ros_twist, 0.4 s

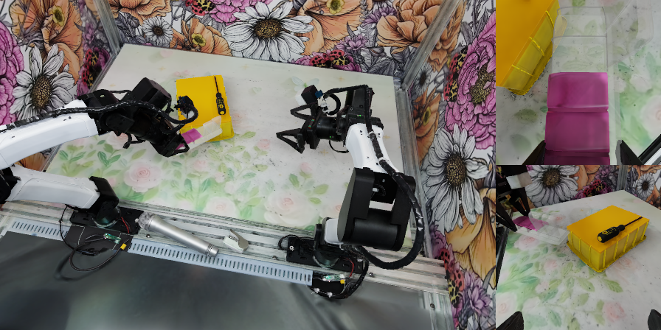R 263 -154 204, 25 91 -33, 96 -28 -6, 95. L 187 128 152, 38 -38 -85, -66 -75 4, 54. Camera -314 -138 852, 55 8 -83, 18 -98 2

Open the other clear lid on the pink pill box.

right_twist: {linear: {x: -0.001, y: 0.001, z: -0.001}, angular: {x: -0.01, y: 0.00, z: 0.01}}
right_gripper: {position: 0.095}
left_twist: {linear: {x: 0.057, y: 0.016, z: 0.007}, angular: {x: 0.01, y: 0.00, z: 0.69}}
left_gripper: {position: 0.013}
